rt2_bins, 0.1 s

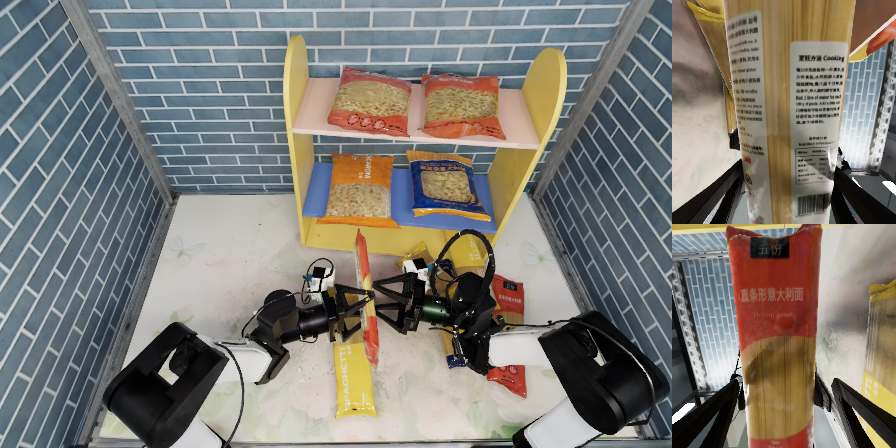R 278 -30 172, 25 97 -2, -4 -2 -100, 91. L 257 -4 178, 27 -96 -2, 3 -1 100, 79. Camera -114 59 882, 64 0 -77, -1 -100 -1

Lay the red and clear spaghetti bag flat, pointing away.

0 129 133 128 128 127 129 1 128 128 126 129 129 128 66
